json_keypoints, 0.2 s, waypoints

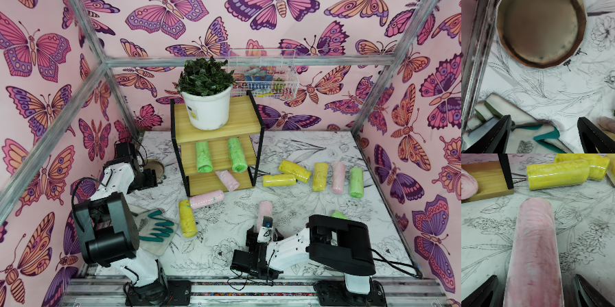R 202 -51 24, 87 -14 -47, -16 -99 1, 80. L 349 415 107, 34 10 -93, 30 -95 0, 69. Camera -129 66 867, 64 1 -77, 0 -100 -1
{"right": {"points": [97.7, -34.0, 80.3, 210.1, -2.0, 23.3, 194.3, -100.8, 24.4]}, "left": {"points": [308.2, 402.8, 219.5, 362.4, 372.7, 107.4, 335.5, 458.0, 107.2]}}

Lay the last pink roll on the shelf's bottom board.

{"right": {"points": [99.5, -32.9, 80.0, 211.6, -0.1, 22.8, 195.9, -99.2, 23.2]}, "left": {"points": [308.2, 402.8, 219.6, 362.5, 372.2, 107.5, 335.4, 458.6, 107.4]}}
